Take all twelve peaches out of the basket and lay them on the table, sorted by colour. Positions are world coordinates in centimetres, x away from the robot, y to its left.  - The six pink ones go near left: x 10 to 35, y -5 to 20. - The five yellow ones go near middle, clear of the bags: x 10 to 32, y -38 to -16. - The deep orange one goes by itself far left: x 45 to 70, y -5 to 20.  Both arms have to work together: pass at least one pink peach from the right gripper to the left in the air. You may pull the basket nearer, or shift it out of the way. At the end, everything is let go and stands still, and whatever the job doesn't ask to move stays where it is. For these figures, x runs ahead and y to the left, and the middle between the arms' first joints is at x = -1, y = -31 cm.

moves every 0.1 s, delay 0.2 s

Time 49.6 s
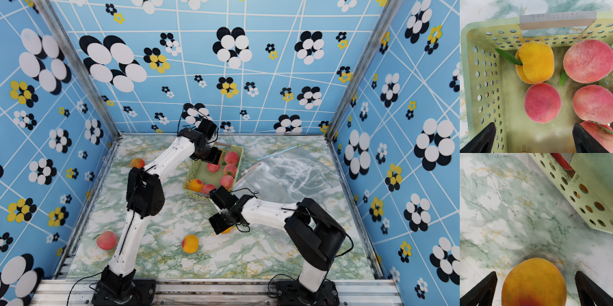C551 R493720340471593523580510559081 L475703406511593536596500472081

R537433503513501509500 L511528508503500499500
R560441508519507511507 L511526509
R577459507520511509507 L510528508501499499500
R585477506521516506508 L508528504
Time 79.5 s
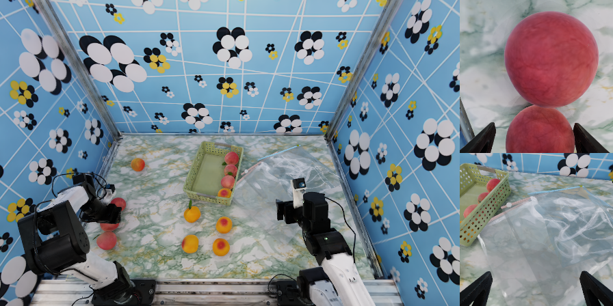C551 R554687346486558581599500517091 L377719340493600507600507499081

L513446490498493497500
L511429506506491501500
L530435527511496501500
L551448540512502500500
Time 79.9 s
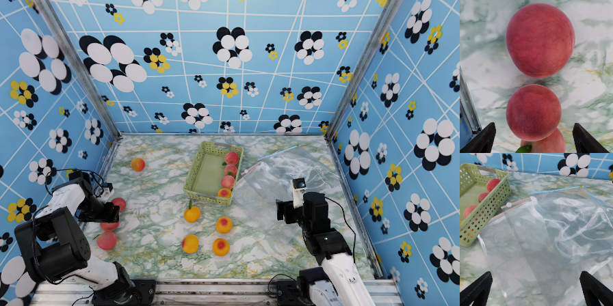C551 R554687346486558581599500517091 L379709338494600506600505502081

L571471545510506496500
L575485546510504493500
L574491548510499491500
L572492554512496490500
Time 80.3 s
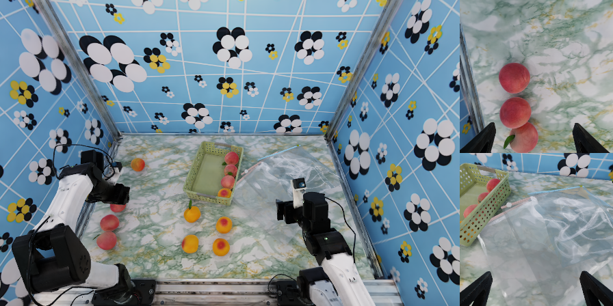C551 R554687346486558581599500517091 L392693350493598521600508496081

L573493559513493488500
L574493560513491486500
L575493561512488484500
L576494561512487482500
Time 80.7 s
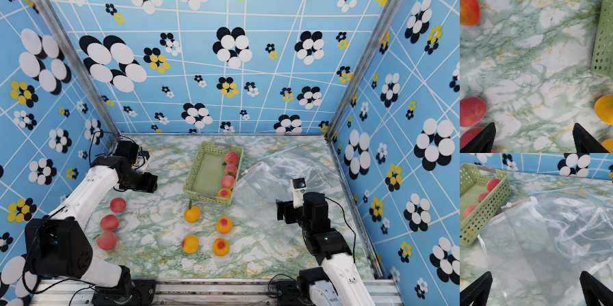C551 R554687346486558581599500517091 L420691364504595530600498490081

L577497559510486481500
L577499558508486481500
L578501557506486481500
L578503556505487481500
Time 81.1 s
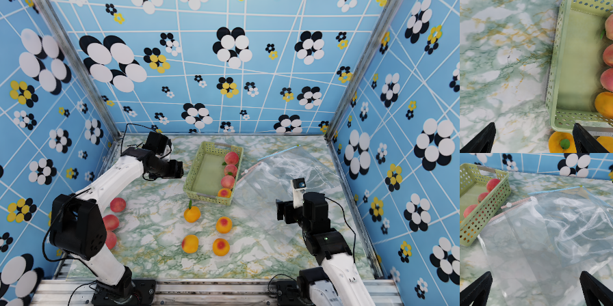C551 R554687346486558581599500517091 L444691380516591539599484497081

L578506554504488482500
L577508554503490483500
L572511552503492485500
L567513549504493487500
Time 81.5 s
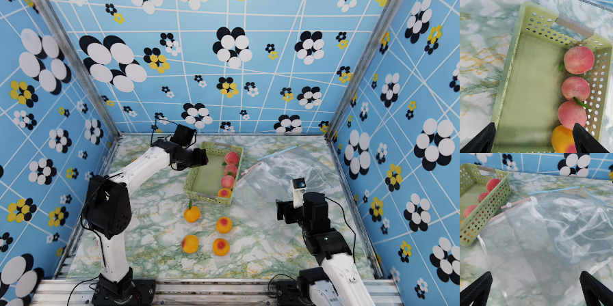C551 R554687346486558581599500517091 L468693396527586544595468504081

L552519538503495491500
L541524529502496493500
L524520518501497496500
L514512512501497497500
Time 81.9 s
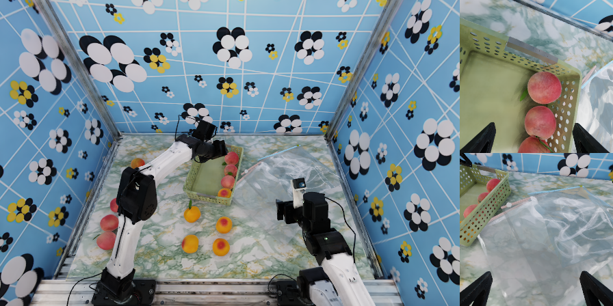C551 R554687346486558581599500517091 L487697409535581547590457507081

L509505509502497498500
L509501508503498498500
L509501508503498498500
L508502508
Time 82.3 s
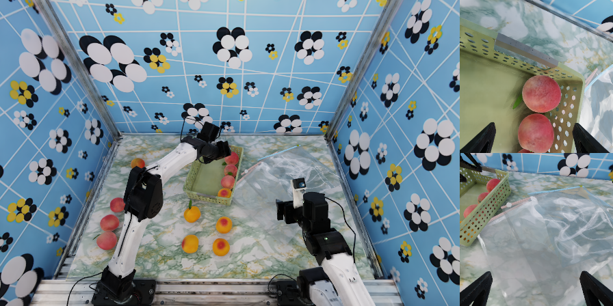C551 R554687346486558581599500517091 L490701411535581547589456509081

L507503506
L505506504
L502505501
L499502501
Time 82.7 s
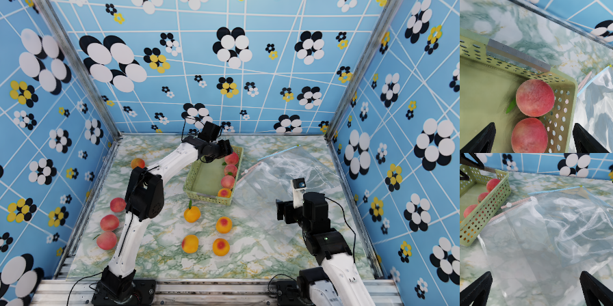C551 R554687346486558581599500517091 L492700412537579549588453509081

L498499502
L498498501
L498499501
hold
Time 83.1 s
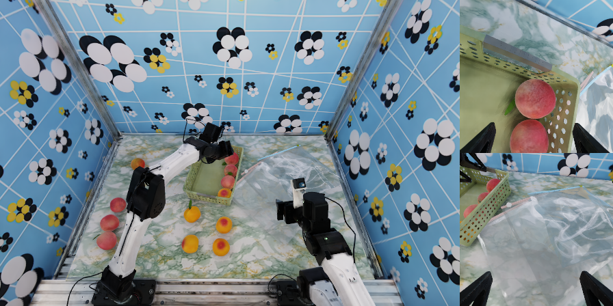C551 R554687346486558581599500517091 L493702413537579549588454509081

hold
L505509505
L510520510
L514530512
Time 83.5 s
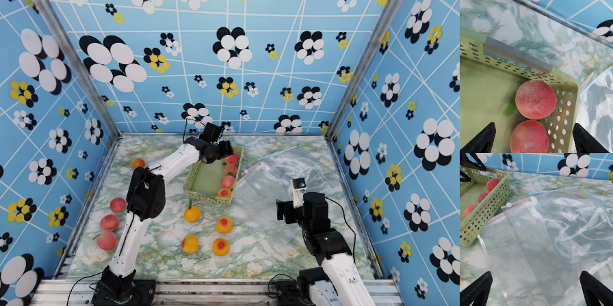C551 R554687346486558581599500517091 L493702413536579549588454509081

L516539509
L515537506
L515528507
L513516510
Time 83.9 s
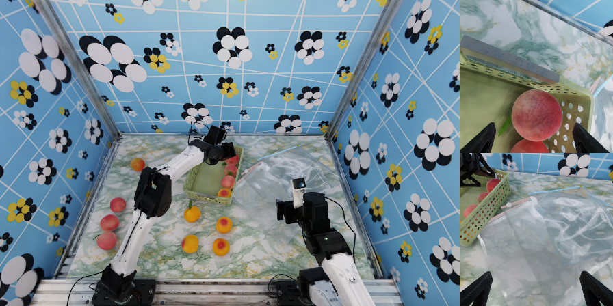C551 R554687346486558581599500517091 L496711417536579549588454509081

L512508512503500498500
L507508502501500499495
L503512490498500501495
L502512489497500502492
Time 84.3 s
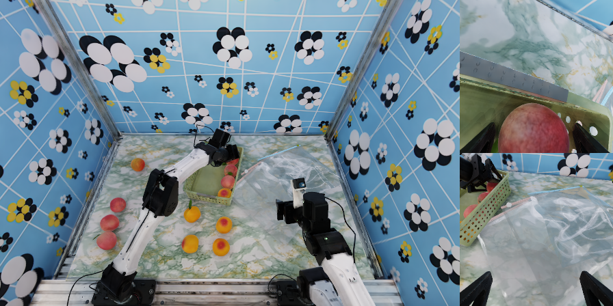C551 R554687346486558581599500517091 L500716420537578550588453509081

L502508490497501501492
L502499495499501500492
L501499495499501500492
L501499496499500500492
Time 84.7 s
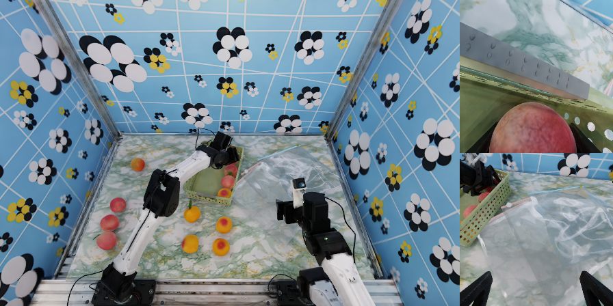C551 R554687346486558581599500517091 L500719419536579549588454509070

L501499495499501500492
L501499496499501500492
L500499496499500500492
L501498496499500500495
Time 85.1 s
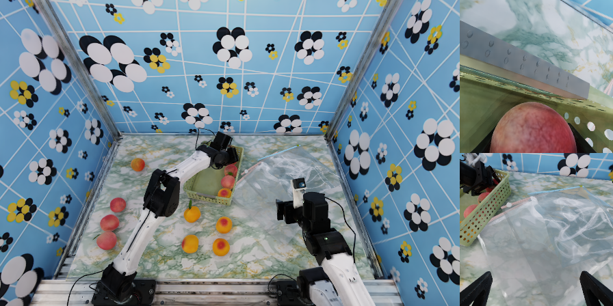C551 R554687346486558581599500517091 L501719419536579549588454509065

L500497496499500500506
L500497496
L500497497
L500498498
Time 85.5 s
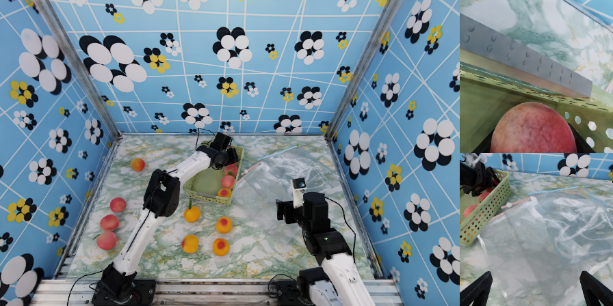C551 R554687346486558581599500517091 L501720418536579549588454509064

L499498499
L499498499
L499498499
L499498500
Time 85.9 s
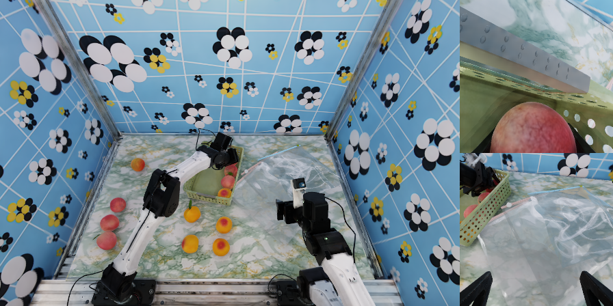C551 R554687346486558581599500517091 L501720418536580549588454509064

L500498501
L500498501
L500498501
L500498501
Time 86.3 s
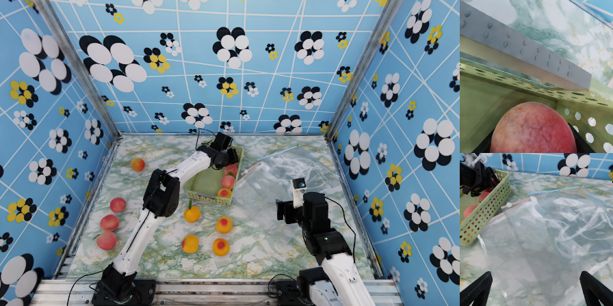C551 R554687346486558581599500517091 L501720417536580548589455510064

L500498501
L495487495499501502500
L491475488497501504500
L487454482498503505500
L486435481500504504500
L488414487506505502500
L490403492511506501500
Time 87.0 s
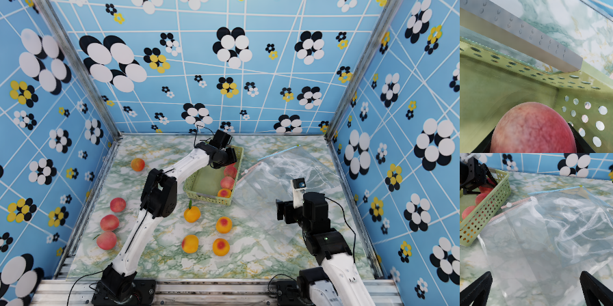C551 R554687346486558581599500517091 L498713413533583544590458511064

L477412489511506502500
L461427482509504504500
L440459470504502508500
L427483468502500510500
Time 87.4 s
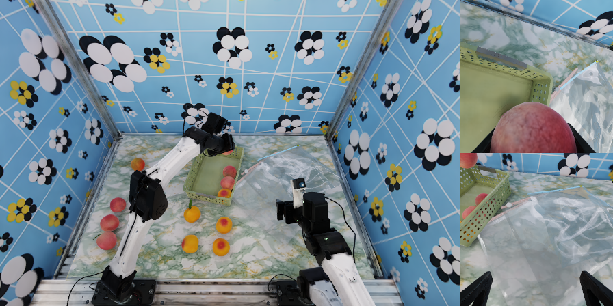C551 R554687346486558581599500517091 L495684408536579550590457503064

L420503467501499511500
L423509470502499511500
L426509471503498510500
L427505472505498509500
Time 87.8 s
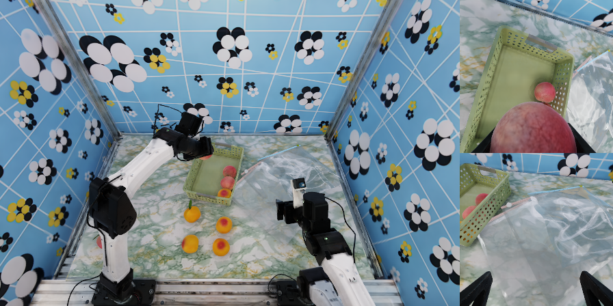C551 R554687346486558581599500517091 L471677393528584547594466505064

L426503473505497509500
L426502473505495509500
L427503476506493509500
L427507476505492509500
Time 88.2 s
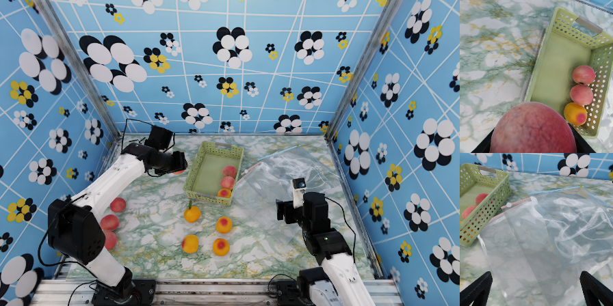C551 R554687346486558581599500517091 L446680378518587546596474511064

L427511482508490508500
L428514487510488508500
L439532492508490508500
L450546495506492507500
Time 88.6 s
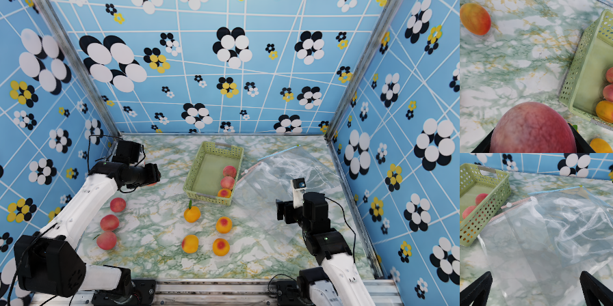C551 R554687346486558581599500517091 L422683366507587550595479523064

L471557501503497506500
L485559504501501505500
L494545511503503505500
L495537514503503504500
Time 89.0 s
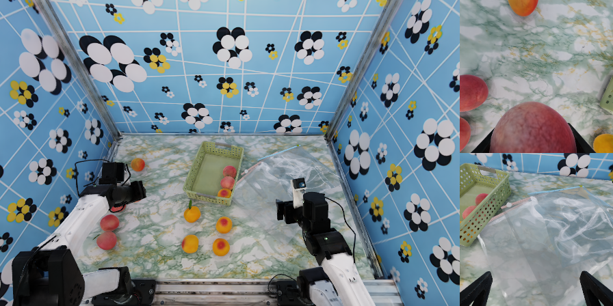C551 R554687346486558581599500517091 L407699358498588548593484533064

L496527515504502503500
L495523514504502503500
L496522510502501503500
L497523505500501503500
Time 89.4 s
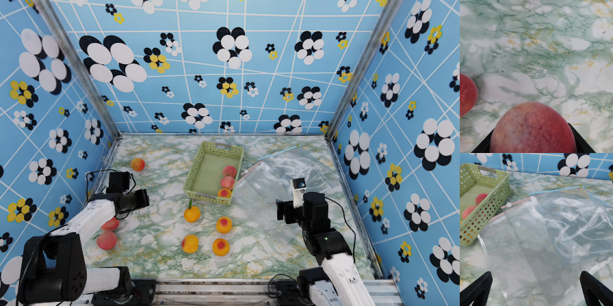C551 R554687346486558581599500517091 L407711358498588547594486531064

L497518504500501502519
L496512504501501502519
L496508506501501502512
L497507506
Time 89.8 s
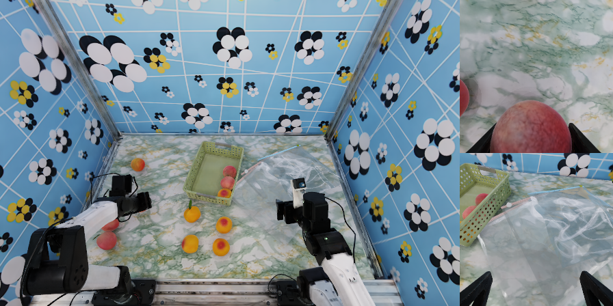C551 R554687346486558581599500517091 L407716358498588547594486531076

L497507505
L497507504
L497506503
L498503502
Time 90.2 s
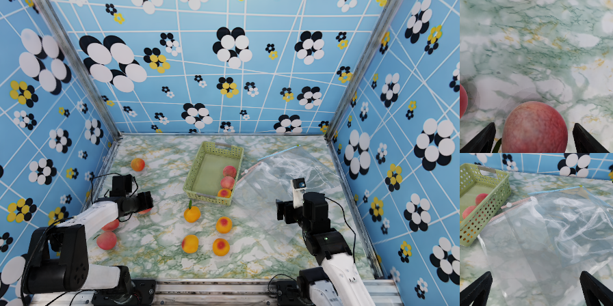C551 R554687346486558581599500517091 L407717358497588547594487530082

L498502501
L498501500
L498501499
L499501499
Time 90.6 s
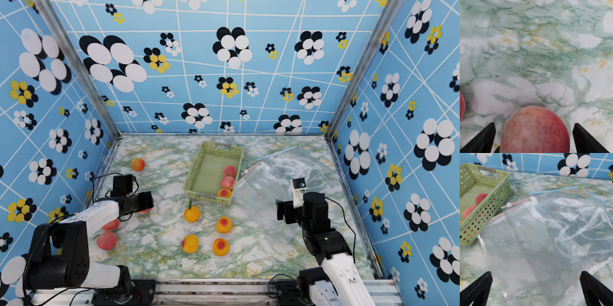C551 R554687346486558581599500517091 L407718359497588548595487529082

hold
L501494480493498499500
L502487461486496497500
L503458464491493494500
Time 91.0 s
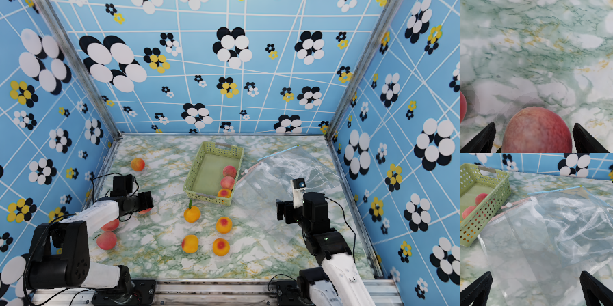C551 R554687346486558581599500517091 L406718359497588547595488529082

L504432478499490492500
L526425503504494488500
L548435517503499486500
L569463522496503483500
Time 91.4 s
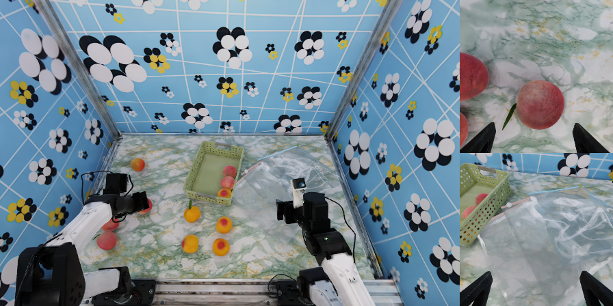C551 R554687346486558581599500517091 L406709352496590542593488534082

L577483523491504481500
L576494524487500481500
L575495526487498482500
L576493529487496482500
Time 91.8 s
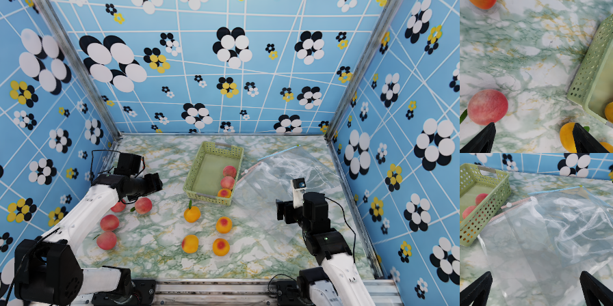C551 R554687346486558581599500517091 L423692362508588547592476529082

L575494529487494483500
L574497527486493484500
L573500525484492486500
L574503525484493488500
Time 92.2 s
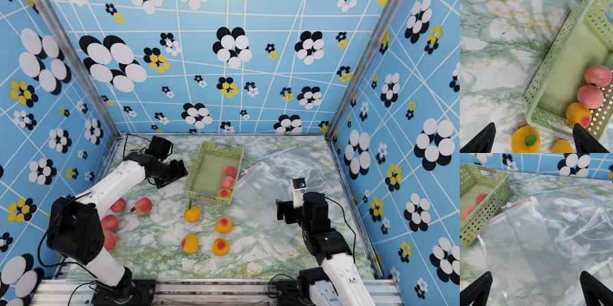C551 R554687346486558581599500517091 L449692376523591535588465533082

L573505526485493490500
L569509526488495491500
L565511525490496491500
L550516517492497493500
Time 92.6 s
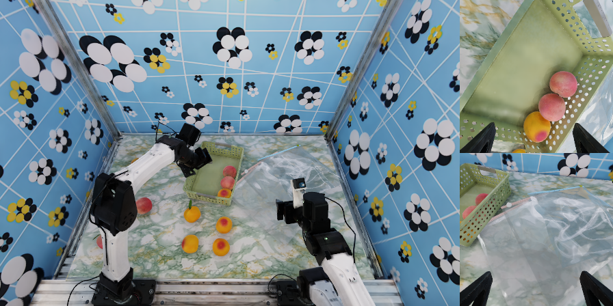C551 R554687346486558581599500517091 L470694388530591528583460539082

L538520510492498495500
L520514498492499498500
L511505494494499498500
L506499491495499499500
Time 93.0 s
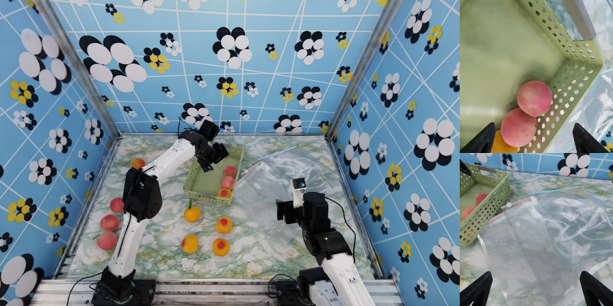C551 R554687346486558581599500517092 L488700399536590526579456543082

L506496491496500498500
L506496492497500498500
L506496492497500498500
L506496493
